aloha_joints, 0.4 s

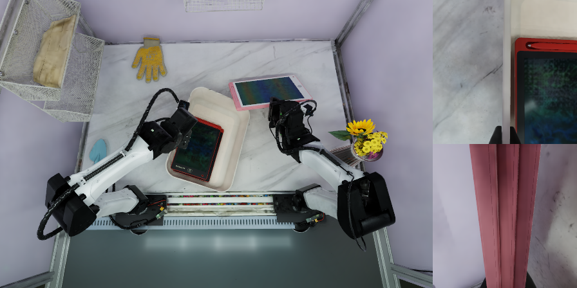R joints 19 74 31 15 10 96, 364 -202 133, 87 12 -47, -47 -5 -88, 16. L joints -43 75 57 -52 -21 -21, 246 150 136, 47 3 -88, -28 -94 -18, 4. Camera -45 4 911, 30 1 -95, -1 -100 -1
[-0.759, 1.315, 0.997, -0.907, -0.364, -0.369, 0.04, 0.337, 1.283, 0.537, 0.257, 0.182, 1.684, 0.17]

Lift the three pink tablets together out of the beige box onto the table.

[-0.888, 1.412, 1.180, -1.100, -0.542, -0.475, 0.00, 0.286, 1.316, 0.349, 0.547, 0.365, 1.728, 0.00]
